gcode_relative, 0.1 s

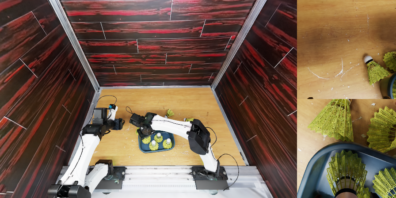R 216 80 98, 15 8 -98, 50 -87 0, 47. L 267 252 185, 59 -29 -75, -20 -96 20, 64. Camera -118 45 884, 63 2 -77, 0 -100 -2

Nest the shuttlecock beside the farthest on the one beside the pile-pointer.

T1 G91 G1 X-1.4 Y-4.2 Z6.3 A-0.7 B0.3 C-0.8 S47.8
T2 G91 G1 X0.0 Y0.0 Z0.0 A0.0 B0.0 C0.0 S63.6
